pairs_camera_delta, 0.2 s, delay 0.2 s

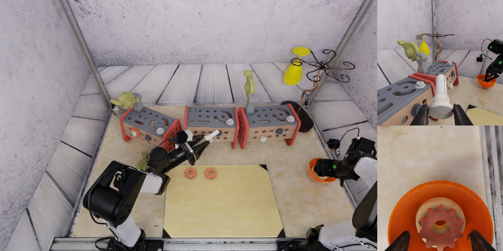R 565 186 847, 7 27 96, 99 10 -10, 66. L 57 56 763, 85 -50 16, 49 67 -56, 26. Camera 848, -2 -65 -76

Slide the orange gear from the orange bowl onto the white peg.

R: position x=+3 y=+3 z=+12 rotation rx=+0.1 ry=+0.1 rz=+0.2 grip=+1 | L: grip=-17
